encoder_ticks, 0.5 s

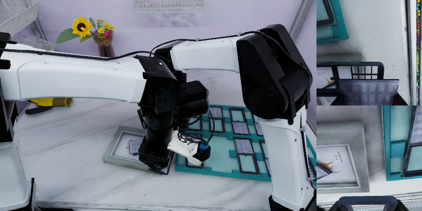R joints 43 118 94 -78 -16 55, 225 -36 81, -34 8 -94, -25 -97 1, 53. L joints -67 107 87 -71 0 37, 132 -12 110, -1 1 -100, -97 25 1, 51. Camera -148 -32 558, 73 5 -68, 5 -100 -2
2532,3388,3123,1164,1864,2675,53,1286,3260,3038,1237,2044,2469,51

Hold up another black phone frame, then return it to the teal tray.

2533,3388,3122,1164,1864,2675,40,1296,3267,3017,1272,2043,2481,47
